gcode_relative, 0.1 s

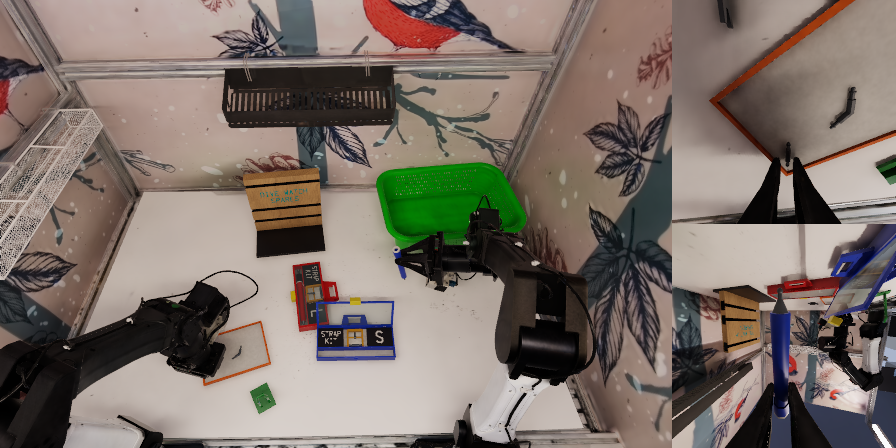R 363 -204 170, 23 93 -28, -97 23 -2, 13. L 179 228 23, 0 1 -100, -25 -97 -1, 14. Camera -116 -58 876, 63 0 -77, -2 -100 -1

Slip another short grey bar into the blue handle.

T1 G91 G1 X0.0 Y0.0 Z0.0 A0.0 B0.0 C0.0 S0.0
T2 G91 G1 X0.7 Y-0.1 Z3.0 A-0.1 B-0.2 C0.0 S16.1
